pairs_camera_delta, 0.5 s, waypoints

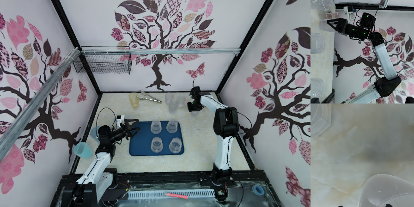R 298 49 1026, 1 37 93, 100 -8 2, 37. L -106 128 740, 85 -39 35, 1 -66 -75, 82. Camera 878, 1 -65 -76

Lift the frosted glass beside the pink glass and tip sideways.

R: position x=-1 y=-3 z=+2 rotation rx=+1.0 ry=-0.4 rz=-0.1 grip=-1 | L: position x=+0 y=+0 z=+0 rotation rx=+0.0 ry=+0.1 rz=+0.0 grip=+1
